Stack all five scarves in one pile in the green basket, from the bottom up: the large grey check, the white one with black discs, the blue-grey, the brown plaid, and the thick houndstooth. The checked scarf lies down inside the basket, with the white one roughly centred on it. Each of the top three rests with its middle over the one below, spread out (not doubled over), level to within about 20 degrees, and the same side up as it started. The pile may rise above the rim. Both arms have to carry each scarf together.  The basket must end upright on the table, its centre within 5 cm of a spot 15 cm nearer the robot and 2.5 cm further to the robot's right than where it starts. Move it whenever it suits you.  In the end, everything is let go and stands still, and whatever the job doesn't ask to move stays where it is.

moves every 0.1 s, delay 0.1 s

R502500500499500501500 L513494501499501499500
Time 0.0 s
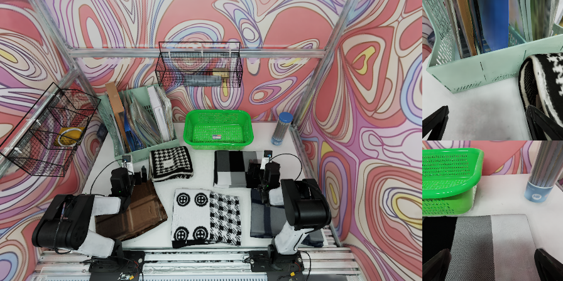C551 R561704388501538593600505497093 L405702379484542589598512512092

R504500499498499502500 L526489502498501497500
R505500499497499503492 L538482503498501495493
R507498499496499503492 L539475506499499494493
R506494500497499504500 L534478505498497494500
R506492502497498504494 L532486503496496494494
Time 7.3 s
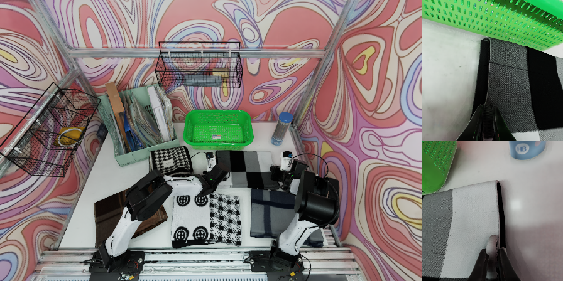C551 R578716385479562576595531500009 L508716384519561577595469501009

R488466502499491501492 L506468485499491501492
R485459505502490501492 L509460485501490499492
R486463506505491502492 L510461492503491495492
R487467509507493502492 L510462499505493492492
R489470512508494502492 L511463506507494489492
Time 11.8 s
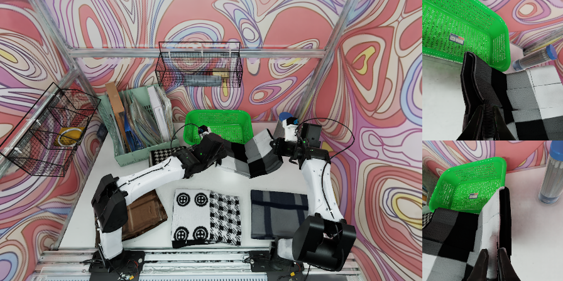C551 R563662385468564570593536510009 L509667384542557571580440501009

R510489547503516498492 L485474550505496481492
R510485549505516497492 L485476552506496482492
R509483551506515497492 L486480555506496483492
R508483552507515497492 L487482556506496483492
R507485552507515497492 L487482556507496483492
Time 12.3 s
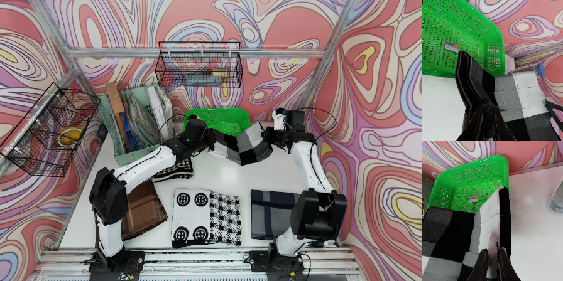C551 R557663400469566569593537507009 L502666400550552570570429503009

R506486552506515497492 L487480555507497483492
R506486552506514497492 L487479556507497483492
R507485552506515498492 L486478556507497483492
R508484553507515497492 L485478556507497484492
R507482558510515497492 L482482558508495484492
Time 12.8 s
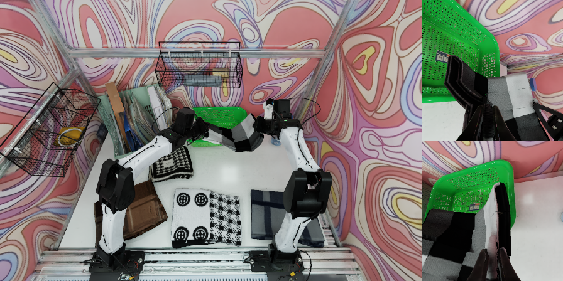C551 R551664416470567568593537504009 L497665417558544569559419503009

R503485555508514497492 L481486558507495485492
R505492551507514497492 L482490554506496489492
R507497548506515497492 L483490552507497493492
R510501542505515497492 L485492544508497497492
R513508531504514496492 L486504532507497506492
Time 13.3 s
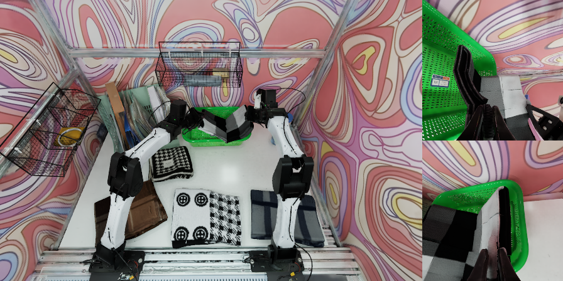C551 R543667433471565570593536505009 L491668435561538570551414503009

R516514521505514496492 L487514522506497515492
R518518515505513496492 L489522516506497521492
R517521515506513496492 L489525515507496525492
R513521514507511497492 L488535513506496527492
R510522515508510498492 L490542513506496529492
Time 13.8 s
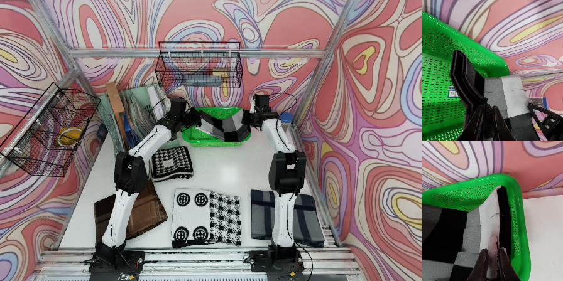C551 R544680435476568569595532501009 L487676438553549569568427499009

R508521515509510498492 L492543511506496527492
R506518515508509498492 L494537511506496523492
R504517513507509498492 L496530510506496519492
R503513512506509498492 L500522509506496515492
R504515512505509498492 L502516509506496511492
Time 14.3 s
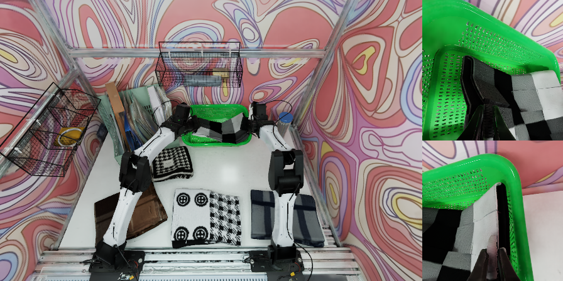C551 R544689436478566572595531501009 L482691439538561570586448498009

R504516511504508498492 L505511509506496508492
R503518509503508498492 L508509508506497506492
R502519508502508498492 L510507507506497505492
R502520506501508498492 L511507505505498504492
R502519506501507498492 L512507505505498503492
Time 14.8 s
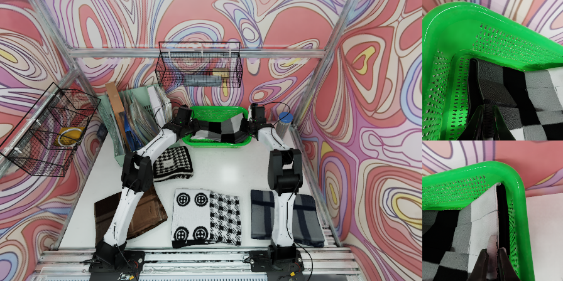C551 R542693437479565573595530501009 L481696440532563570590457497009

R507514508503508498492 L507507507505497503492
R509510507503508498492 L506506508505497502492
R509509507503508498492 L506506508505498501492
R509508507502508498492 L506504508505498501492
R508507506502508499492 L506503508505498500492
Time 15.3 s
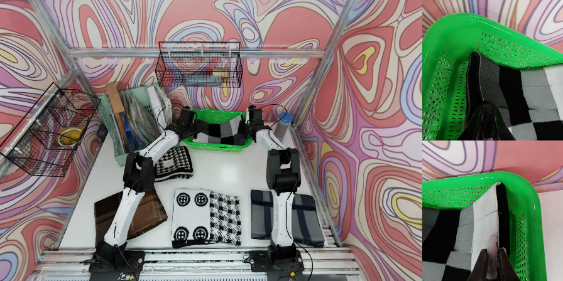C551 R542695438479565574596529501009 L482697440530564571592460498009

R509507506501508499492 L506501508505498500492
R509506506502508499492 L506501508505498500492
R510506505501507498492 L504501507504498500492
R509503504501506499492 L502499505503498500492
R507499504502504499492 L501497503
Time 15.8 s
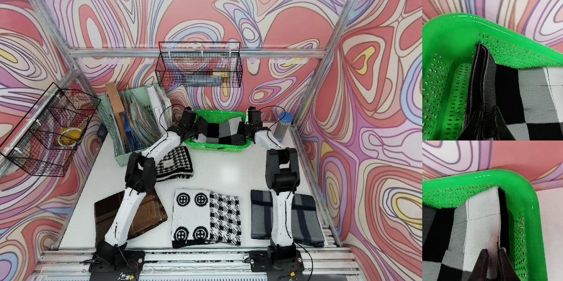C551 R543698438483565574596528497009 L484699441529562573592461497009

R505495504502503499492 L501496501
R504494503502502499492 L501498501
R504494503
R504494503
R503494503
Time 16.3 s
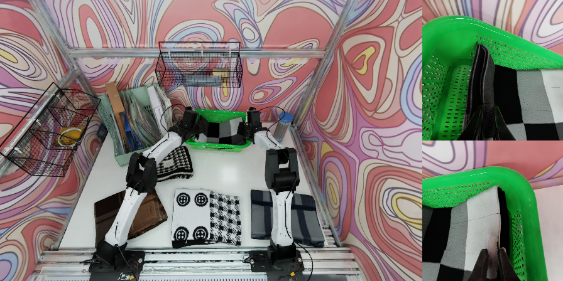C551 R543698438485565574596528495009 L485698441529560574592460497009

R503494503
R502494503
R502494503
R502495503
R502495502
R501495502
R500495502
R500495502
R500495502
R500496502
R500497501
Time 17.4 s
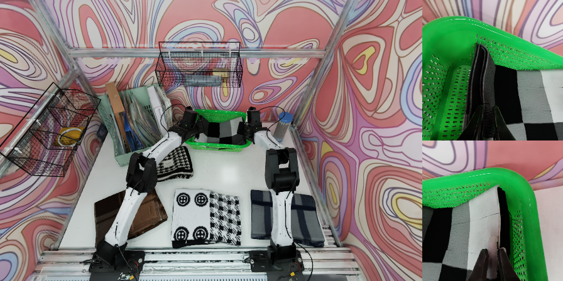C551 R543697439485565574596528496009 L484698442529560574592460497009

R500498501
R500498501
R500498501
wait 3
R501499500501500500520 L500501499499501500520
R501499500501500500520 L499500499499501500520
R500499500501500500516 L500500499499501500515
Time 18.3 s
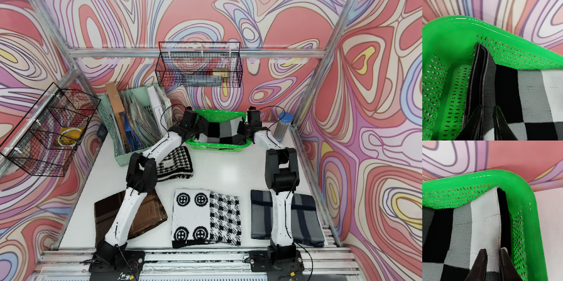C551 R543696439485564576596528496027 L484697441528561574592460497027

R500502498
R500504497 L499502499
R501504497 L499502500
R501491492 L497489495
R502478487 L496476490
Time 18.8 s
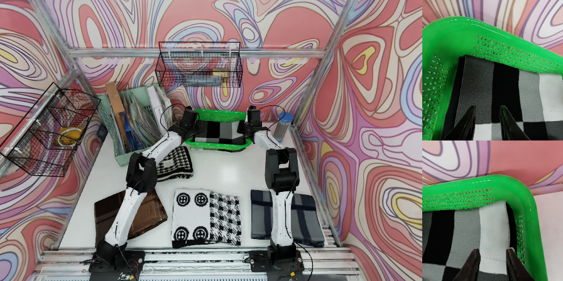C551 R543696440484563576596528496027 L484698441528561574592460498027

R500467484497497498500 L495465476
R497457483498495495500 L494454464
R493465485499492493505 L495458455
R492478486498491492505 L500466455505500498500
R491494485496490491500 L502482455505500498500
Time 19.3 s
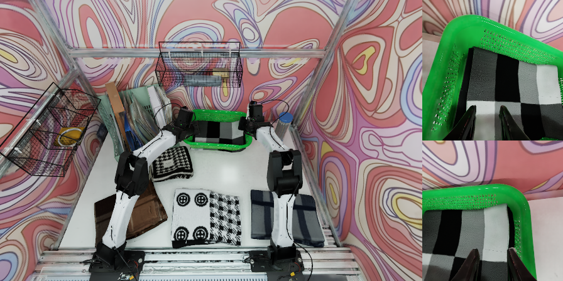C551 R543685437485564575597523501032 L479688429527564572592462499027

R490500488496492494500 L506492470504499498500
R488499488496491493500 L504494471504499498505
R487496488497490493500 L500491469505498498505
R486495488498489492500 L496490458505498499500
R488494489498491494500 L498483472506498498500
